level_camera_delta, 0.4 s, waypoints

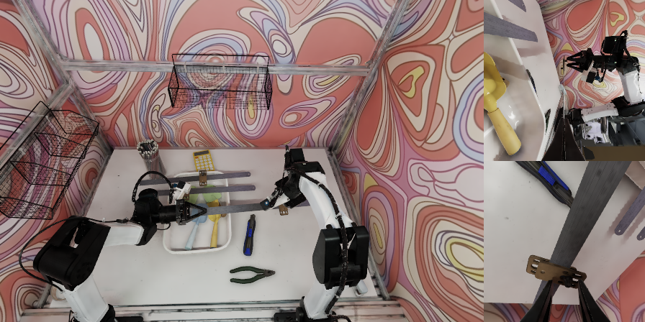R 175 757 456, -11 97 21, -50 -23 83, 33. L -115 754 403, 98 10 16, 13 -97 -20, 2. Camera 910, 2 76 64, 100 -3 0

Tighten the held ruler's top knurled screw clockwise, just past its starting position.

R501505503502496500499 L500501499500500500498
